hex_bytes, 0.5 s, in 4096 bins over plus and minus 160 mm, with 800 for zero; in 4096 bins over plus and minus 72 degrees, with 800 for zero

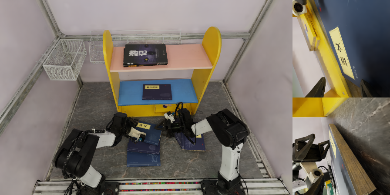R 72 836 441, -92 38 5, 38 92 -4, 58. L -66 823 471, 47 63 62, -41 78 -48, 56. Camera 872, 0 77 64, 100 0 0

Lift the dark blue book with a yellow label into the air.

8157727B589680A7F4FFF82972260C80C820815640
